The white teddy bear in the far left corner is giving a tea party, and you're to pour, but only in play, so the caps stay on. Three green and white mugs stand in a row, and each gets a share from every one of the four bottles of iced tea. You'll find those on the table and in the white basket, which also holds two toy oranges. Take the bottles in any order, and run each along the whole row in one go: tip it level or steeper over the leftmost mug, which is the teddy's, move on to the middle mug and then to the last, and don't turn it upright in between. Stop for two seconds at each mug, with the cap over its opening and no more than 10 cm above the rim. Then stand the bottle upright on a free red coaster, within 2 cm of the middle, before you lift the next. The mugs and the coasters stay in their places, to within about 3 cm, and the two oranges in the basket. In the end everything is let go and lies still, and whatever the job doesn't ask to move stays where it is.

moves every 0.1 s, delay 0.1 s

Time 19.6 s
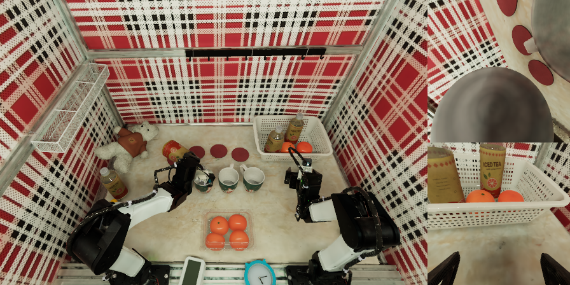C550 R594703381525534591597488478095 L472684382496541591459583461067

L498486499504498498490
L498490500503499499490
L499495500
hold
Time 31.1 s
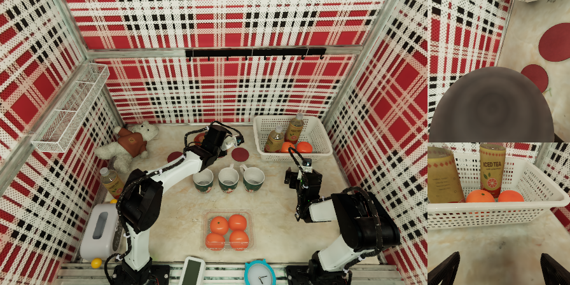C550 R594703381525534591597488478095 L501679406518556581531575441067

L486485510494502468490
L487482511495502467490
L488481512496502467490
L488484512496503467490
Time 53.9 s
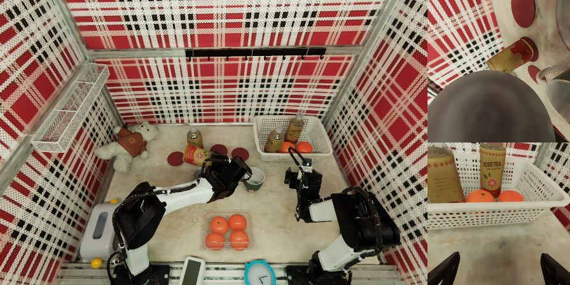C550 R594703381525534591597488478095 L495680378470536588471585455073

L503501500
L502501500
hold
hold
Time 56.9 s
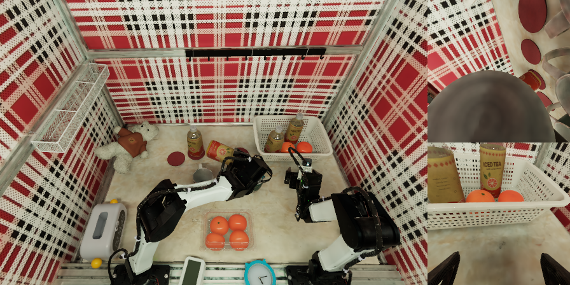C550 R594703381525534591597488478095 L519680382485536592467586461073

L512500501499504501490
L511500502500504501490
L512499502500504501490
L513499502500504501490
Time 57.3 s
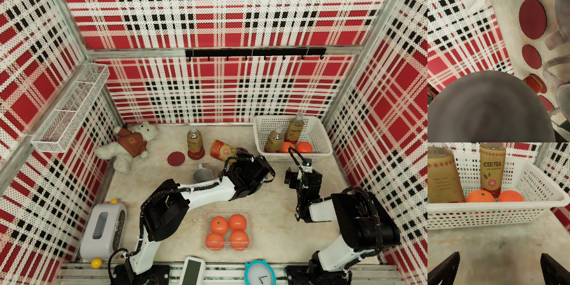C550 R594703381525534591597488478095 L522681382487537592465585461073

L512499502500504501490
L509498502500503500490
L506498501
L504498501
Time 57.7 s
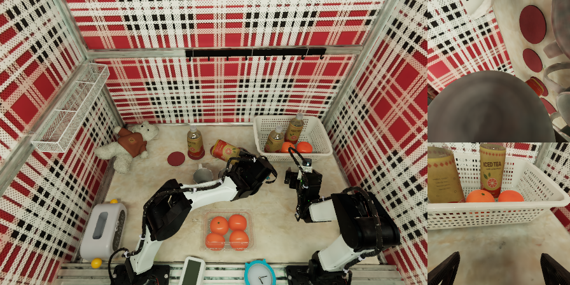C550 R594703381525534591597488478095 L524681382488536592464585462073

L504498501
L504498501
L504498501
L503498500
L502499500
hold
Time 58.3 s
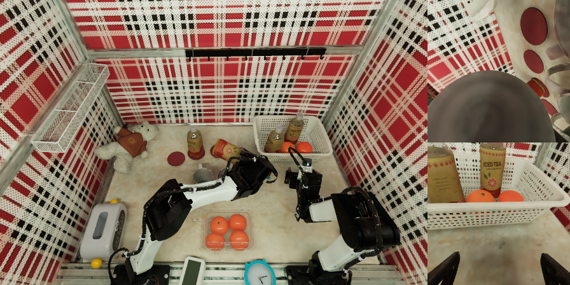C550 R594703381525534591597488478095 L525680382490537592464585462073

hold
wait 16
L492496502499499496490
L484492505497498492490
L473487507496498487490
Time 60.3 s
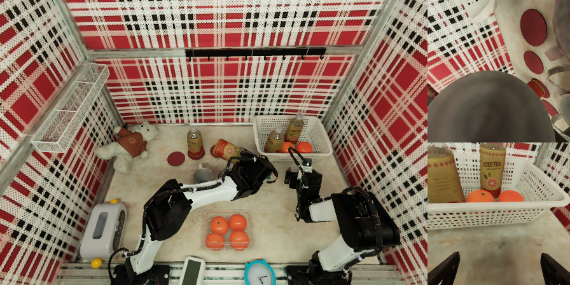C550 R594703381525534591597488478095 L525680382490537592464585462073

L462481508495497483490
L453475508494495479490
L453473507494495477490
L456479505494496475490
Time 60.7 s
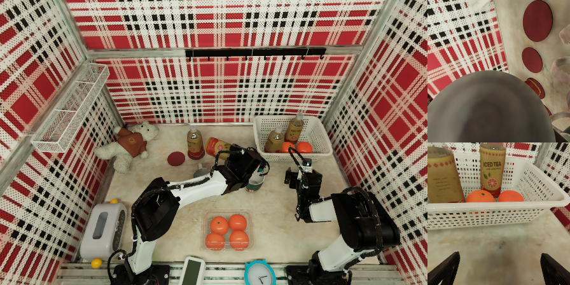C550 R594703381525534591597488478095 L514675387493543590482588457073

L458487502493497476490
L459493502492497476490
L460494502492498475490
L461494502492498474490
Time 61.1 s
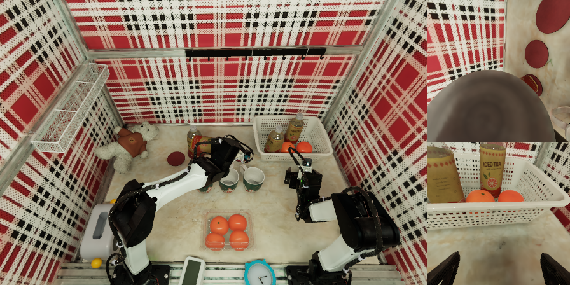C550 R594703381525534591597488478095 L500671390499549587505587451073

L461494502493498472490
L463495503493498472490
L465496503493498471490
L468498504494499471490
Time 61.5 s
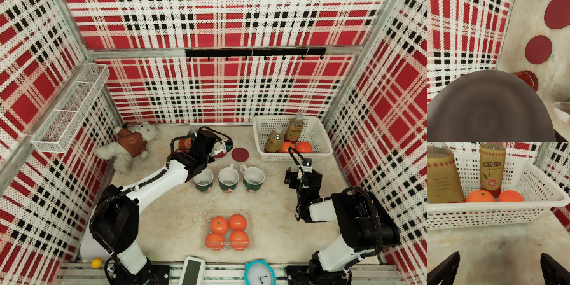C550 R594703381525534591597488478095 L486670393506554584529579446073

L470498504494499470490
L472499505495500470490
L475497506497500469490
L477496507498500469490
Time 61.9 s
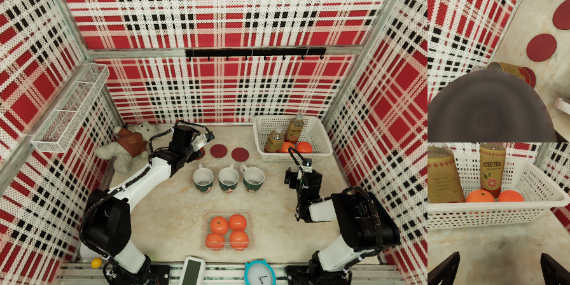C550 R594703381525534591597488478095 L472673397514558580551565444073

L479495508498501469490
L482494510499501469490
L483496512499501469490
L486503514499502469490
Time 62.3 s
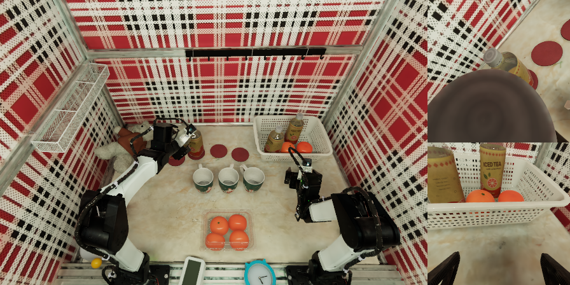C550 R594703381525534591597488478095 L461673401525556579569547446073

L488510517497502469490
L490518519496503469490
L492519520496503469490
L494517519498503471490
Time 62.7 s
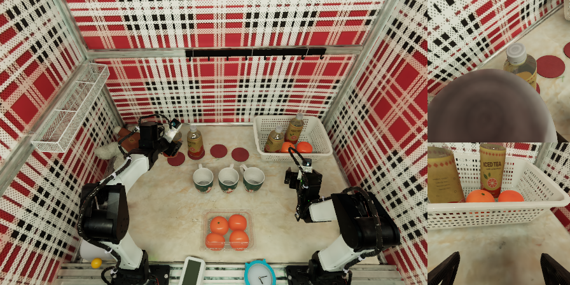C550 R594703381525534591597488478095 L454680408535552578581524447073

L496514519499503474490
L498515515501503479490
L499515512502503483490
L501507507503503488490
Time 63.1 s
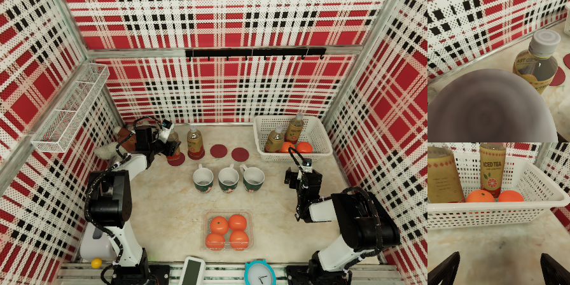C550 R594703381525534591597488478095 L451689413543548577586505449073

L502506502503503491490
L503509499503503494490
L503509497502503495490
L502509496500503496490
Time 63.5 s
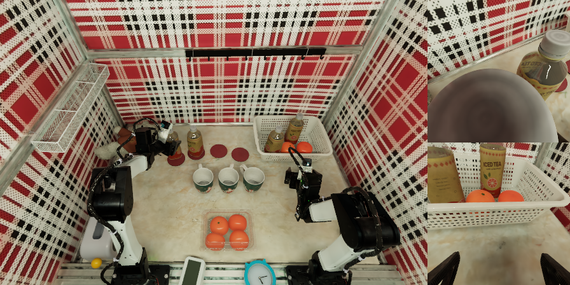C550 R594703381525534591597488478095 L451691415544544578586503449073

L502505495500503496490
L502501496501504496490
L502501496501504496490
L502502495500504497490
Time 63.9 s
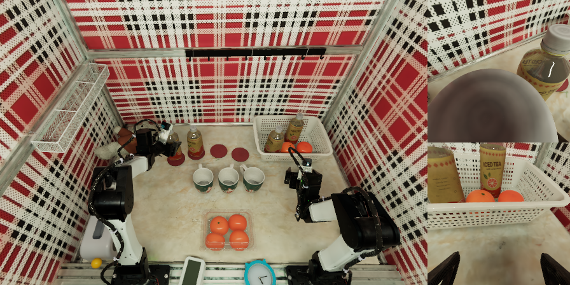C550 R594703381525534591597488478095 L451691415545544578586502449073

L501509496500503497490
L502513497
L502514498
L501511499
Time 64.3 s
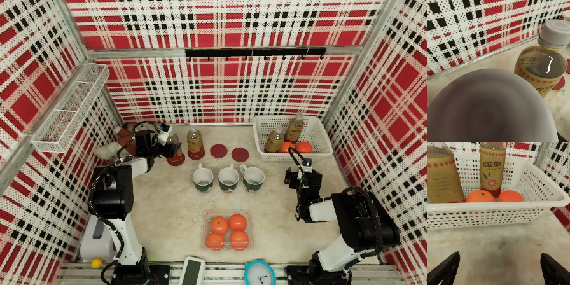C550 R594703381525534591597488478095 L451695414548543577585500447073

L500508500
L500506500
L500506500
L500508500
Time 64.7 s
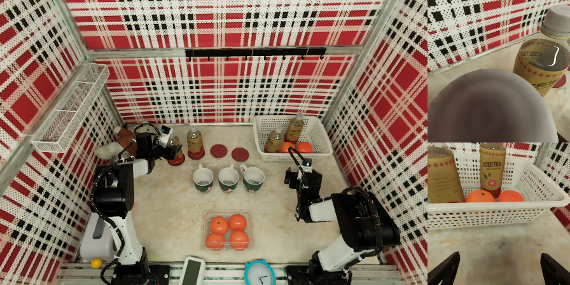C550 R594703381525534591597488478095 L451697414548542577585500447073

L500508500
L500507500
L500506499
L500506498
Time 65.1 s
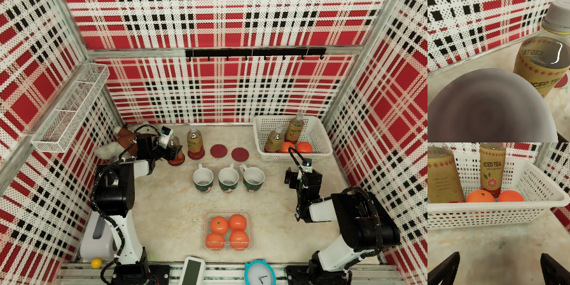C550 R594703381525534591597488478095 L451698414548541577585501447073

L500505498
L500506498
L500506498
L500506498
L500505498
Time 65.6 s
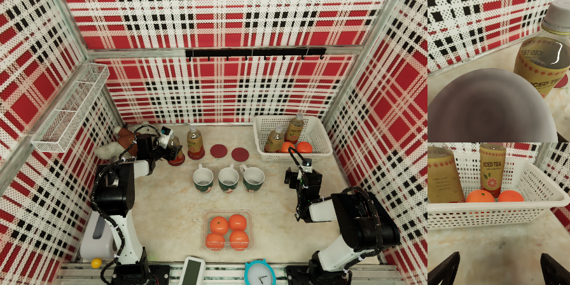C550 R594703381525534591597488478095 L451697414549541577584501447073

L500505498
L500505498
L500505499
L500505499
L500505499
L500505499
L500505499
L500505499
L500505499
L500505499
L500504499
L500504499
L499504499
L500504499
L500504499
L500504499
L499504499
L500504499
R493491504500498502500 L500504499498499501523
R486482509501495503500 L500504499498500500523
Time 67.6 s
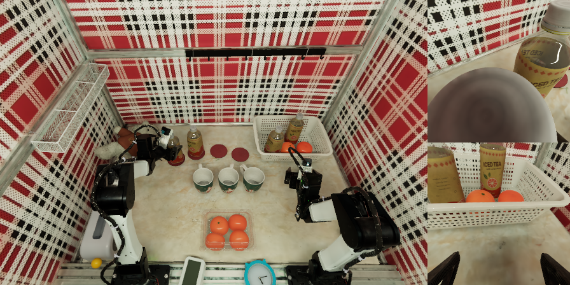C550 R594703381525534591597488478095 L451698414549541577584501446073

R480470514501493505500 L499504499498500500520
R473462518502491507500 L499496500
R475470514500492506500 L499496500
R475478514497492506500 L495486493
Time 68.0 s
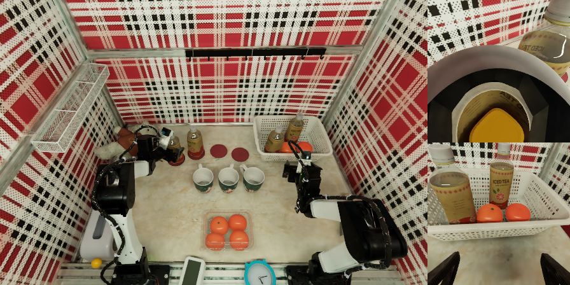C550 R589691386517531594599493484095 L451699414549542576584499446094

R474483515494492506500 L490475486
R474484519494493506500 L485464478
R475485520495493505500 L483453474503499501500
R480493517495495504500 L487443478508501501500
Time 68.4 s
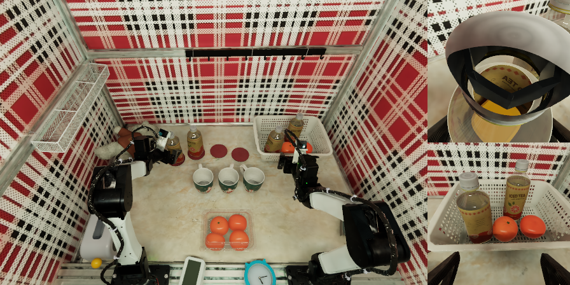C550 R581684393509534594600497492095 L447699408547548574586494449094

R482503518493496503500 L488437480510501501500
R482509519492496502500 L488441481509500501500
R483509519493496502500 L487448481508500501500
R485507516495497502500 L487454486508498501500
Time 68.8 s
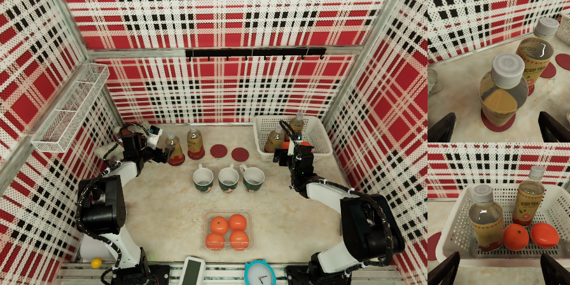C550 R577684399505538592600498496095 L442686403545547576587496451094

R488506513496497502500 L487460491507498501500
R490505510496498501500 L488464494507497501500
R491503509497498501500 L489464497508497501500
R492502507498499501500 L491461500510498502500
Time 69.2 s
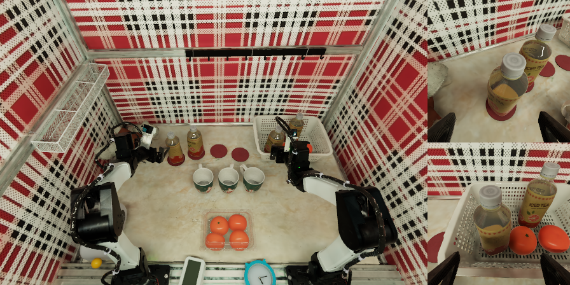C550 R575686402503541591600499497095 L437683399542549576589494455094

R494502505 L492459502511498502500
R495503503 L492458504512498503500
R496502503 L491456505512497503500
R496501503 L490454506513497503500
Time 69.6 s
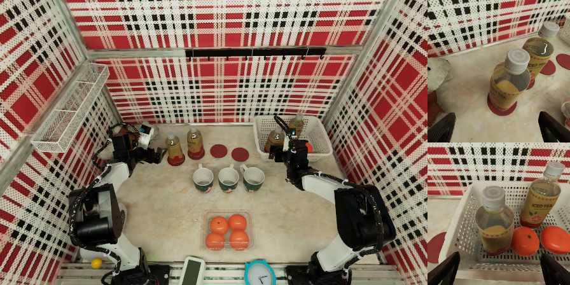C550 R574686403503541591600499498095 L436683398541550576590493456094

R496501503 L489453506513496503500
R497500502 L490455506513497503500
L493457506513498503500
L495459506513498503500
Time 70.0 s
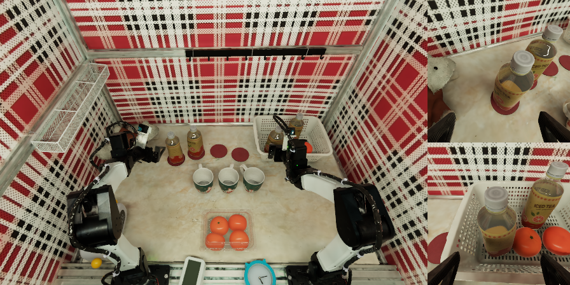C550 R573686403502542591600499498095 L434681398539550577591493458094

L497459506513499503500
L497459506513499503500
L497459506513499503500
L497463506512499502500
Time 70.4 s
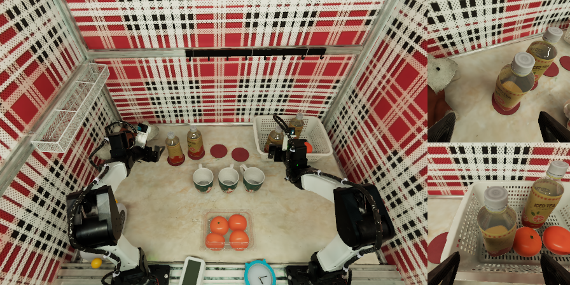C550 R573686403502542591600500498095 L433678399538548579591495458094

L498474505509499502500
L498489504505499501500
L499500502
L500504501
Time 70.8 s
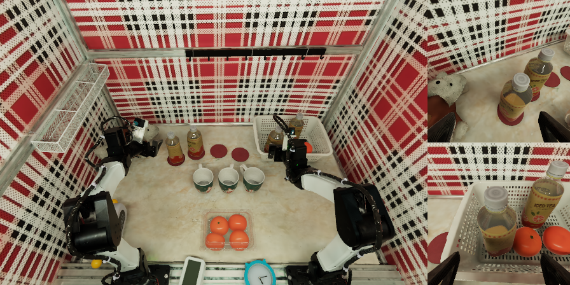C550 R573686403502542591600500498095 L433670400537541583591501459094

L500505500
L500505499
L500506499
L500506499
L500506499
L501505499
L501506499
L500505499
L500505499
L500505499
L500505499
L500504500
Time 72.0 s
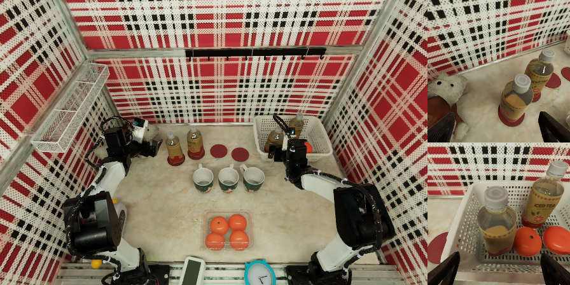C550 R573686403502542591600500498095 L433670400537541583591501459094

L500503500
hold
hold
hold
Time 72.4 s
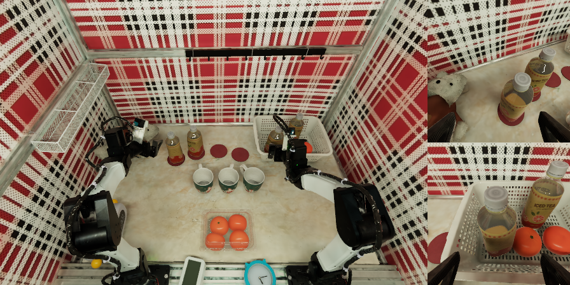C550 R573686403502542591600500498095 L433671400537542583591501459094

hold
R499503508
R497507515
R497511525
R497513530
R498511533
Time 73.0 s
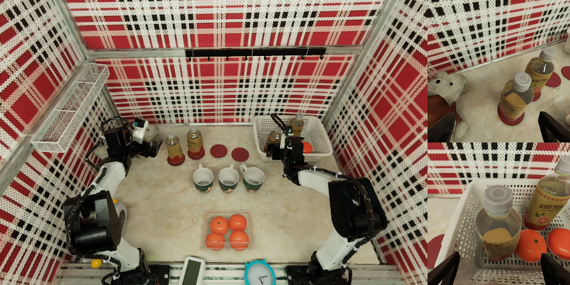C550 R572690409502544590600499498095 L433671400537542583591500459094

R500509533
R502506529503500501500
R502505526503500501500
R504504521
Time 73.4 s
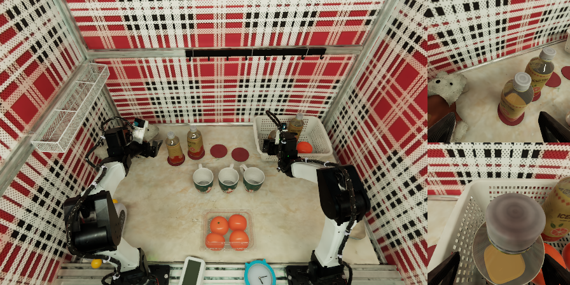C550 R570695418501544590600500499095 L433671400537542583591500459094

R506503518
R507502511
R507499506
R507497503
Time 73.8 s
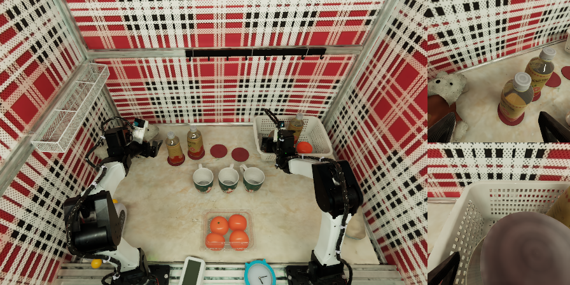C550 R569697423500544590600501500095 L433671400537542583591500459094

R507497503
R507497503
R507497503
R506498502502501500460
R503499502501501499460
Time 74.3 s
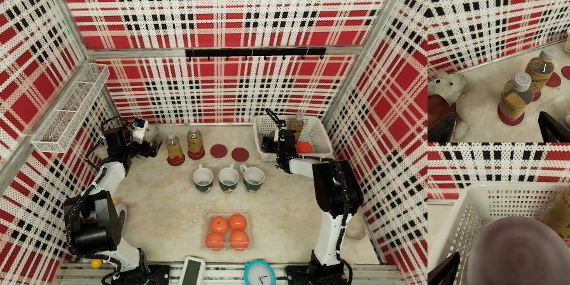C550 R571696424501543590600501499076 L433671400537542583591500459094

R501500501500500499460
R499501500500500499460
R499501500500500499460
R500501500500500499460
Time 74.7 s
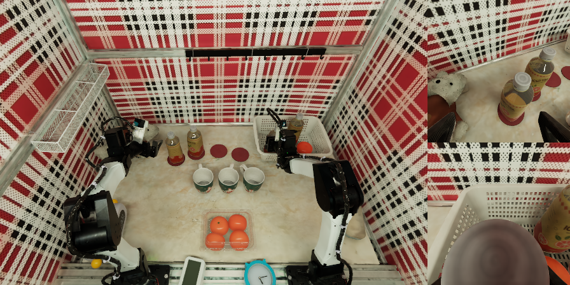C550 R571696424501542591600501499070 L433671400537542583591500459094

R499485501501500500490
R499468503502500500490
R499445504505500500490
R500422505508500501490
R500425503509500501490
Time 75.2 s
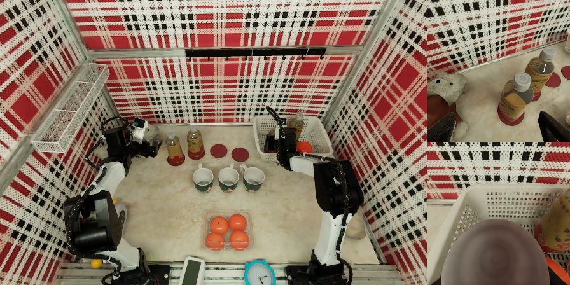C550 R571693425501545589600500499070 L433671400537542583591500459094

R500412500510500502490
R500407497509500502490
R500426495507500501490
R497427491506499498490
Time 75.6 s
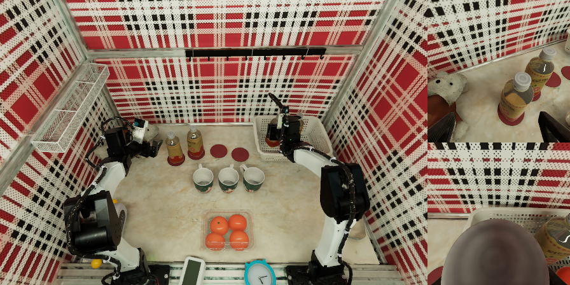C550 R571677427501541591600500499070 L433671400537542583591500459094

R495431487504498496490
R489436484502497490490
R484437481502496486490
R476444477502493481490
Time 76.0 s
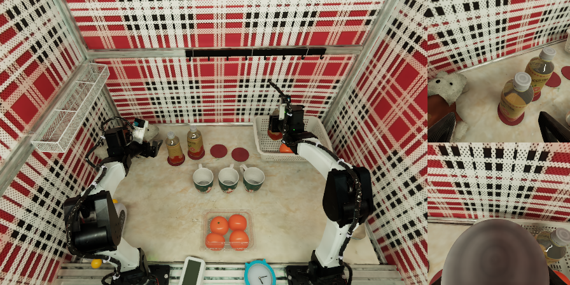C550 R569665427501542591600494502070 L433671400537542583591500459094

R474452475501492478490
R475461474501492476490
R478465474501492475490
R478467474501492475490
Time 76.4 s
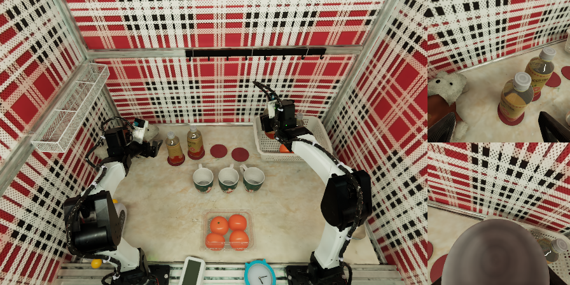C550 R557660422500547588594471516070 L433671400537542583591500459094

R479466475502492475490
R479466475503492475490
R479469476503492476490
R479473475503492476490
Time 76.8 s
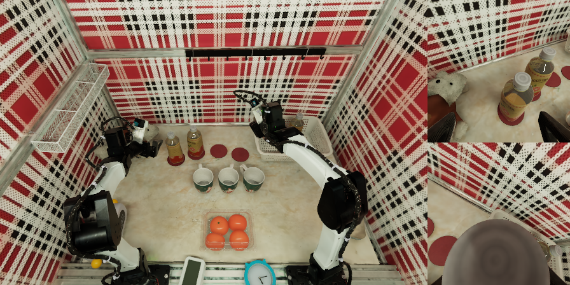C550 R547661416501551586581449529070 L433671400537542583591500459094

R479475476503492476490
R479479476502492475490
R480482477502492475490
R479486478502492475490
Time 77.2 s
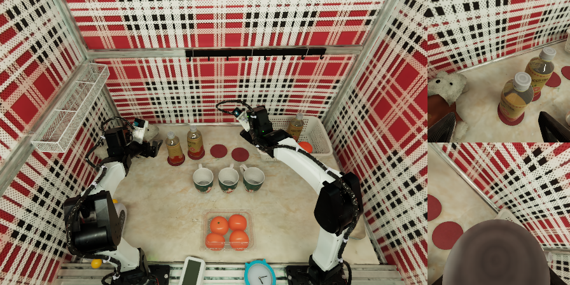C550 R537662409502553585562432540070 L433671400537542583591500459094

R480492479501493475490
R479497480500493475490
R479502481499493474490
R479506481499492474490
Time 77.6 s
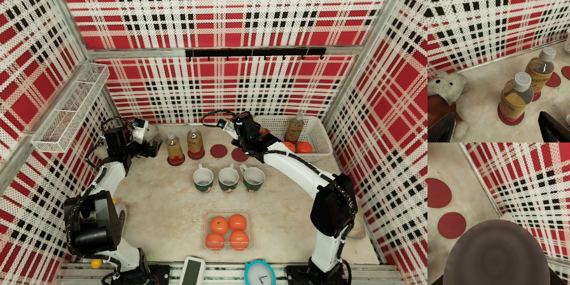C550 R527664403504553584539421548070 L433671400537542583591500459094

R480506481499492473490
R481507481499492473490
R481508481499492474490
R482509480499492474490
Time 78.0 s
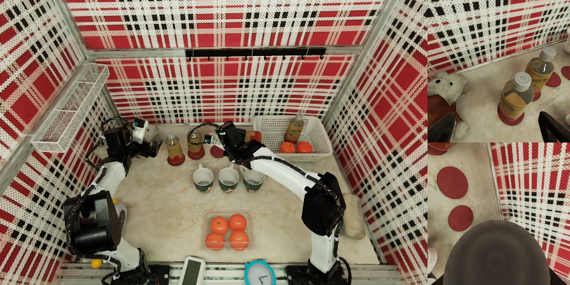C550 R517671397507556583511417555070 L433671400537542583591500459094

R483509480499492474490
R483509480499491474490
R484507481499492475490
R492501486501495480490
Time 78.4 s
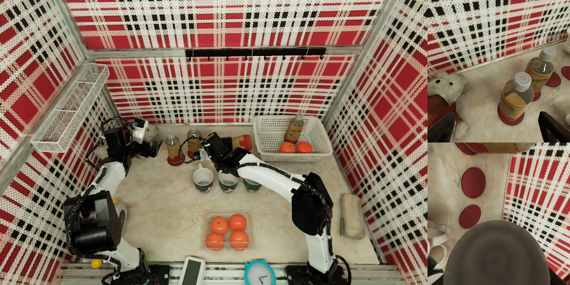C550 R509678392508557581488419558070 L433671400537542583591500459094

R496498488501496482490
R499496490502497484490
R499496491502498485490
R498496491502498486490
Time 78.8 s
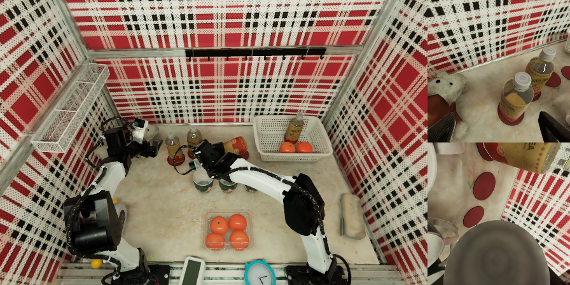C550 R503682388510558581470424558070 L433671400537542583591500459094

R501495492502499489490
R503493493502500490490
R505492494503500491490
R504492494503500490490
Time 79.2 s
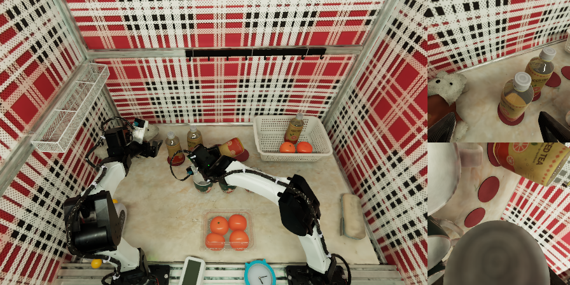C550 R501684386511558581463427557070 L433671400537542583591500459094

R502494493503500490490
R502495493502500490490
R503494494502500492490
R506490496503501494490
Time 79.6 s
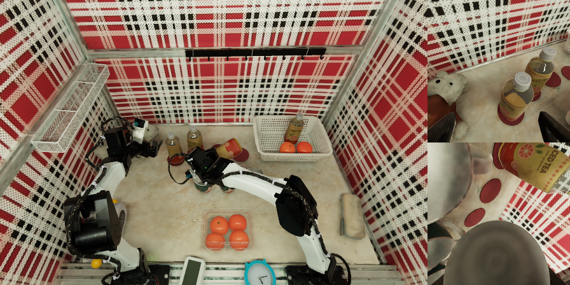C550 R499685385511558581457429556070 L433671400537542583591500459094

R508488498504502495490
R509488498504503496490
R509488498504503496490
R508488498504503496490
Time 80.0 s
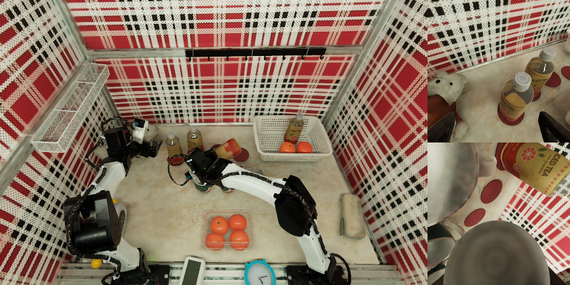C550 R499686385512557581455430556070 L433671400537542583591500459094

R507489498503503497490
R506491498502502498490
R504492499
R502492499
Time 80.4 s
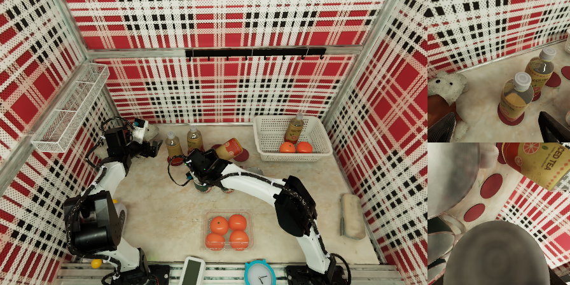C550 R501685384516555582453431555070 L433671400537542583591500459094

R501493499
R500493500
R499493500
R499493500
